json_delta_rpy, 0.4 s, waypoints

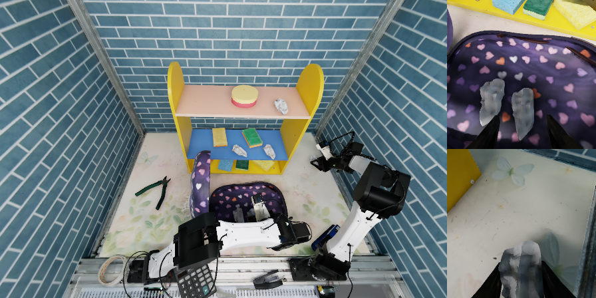R 479 -456 48, 62 32 -71, 45 -89 -1, 46. L 179 -83 87, 66 14 -74, 26 -96 4, 59. Camera -57 61 798, 64 -1 -77, -1 -100 1

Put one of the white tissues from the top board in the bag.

{"right": {"position": {"x": -1.0, "y": -0.1, "z": -2.0}, "rotation": {"roll": 0.2, "pitch": 0.4, "yaw": 0.0}, "grip": 0.44}, "left": {"position": {"x": -3.3, "y": 12.7, "z": 8.4}, "rotation": {"roll": 3.7, "pitch": -0.4, "yaw": 0.0}}}
